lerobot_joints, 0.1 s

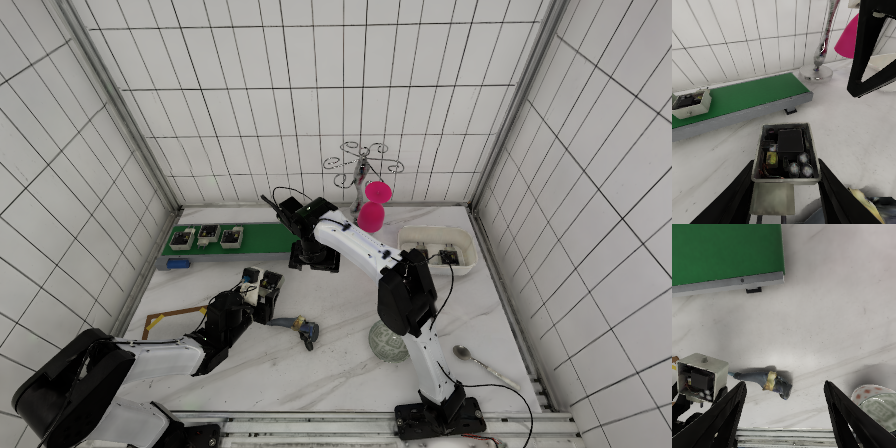R joints 38 121 117 -78 5 49, 353 -42 153, 17 1 -98, -18 -98 -4, 80. L joints -36 85 22 40 -11 -4, 327 100 105, 84 -39 -38, -42 -91 0, 59. Camera -135 -68 860, 67 -4 -74, -9 -100 -2
{"right_j1.pos": 38.3, "right_j2.pos": 121.4, "right_j3.pos": 116.9, "right_j4.pos": -77.9, "right_j5.pos": 5.5, "right_j6.pos": 48.8, "right_grip.pos": 85, "left_j1.pos": -35.8, "left_j2.pos": 85.0, "left_j3.pos": 22.1, "left_j4.pos": 40.3, "left_j5.pos": -11.0, "left_j6.pos": -4.1, "left_grip.pos": 63}

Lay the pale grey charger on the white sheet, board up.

{"right_j1.pos": 40.3, "right_j2.pos": 115.8, "right_j3.pos": 108.3, "right_j4.pos": -69.8, "right_j5.pos": 8.6, "right_j6.pos": 34.3, "right_grip.pos": 77, "left_j1.pos": -19.1, "left_j2.pos": 76.3, "left_j3.pos": 15.3, "left_j4.pos": 39.6, "left_j5.pos": 8.5, "left_j6.pos": 3.8, "left_grip.pos": 48}
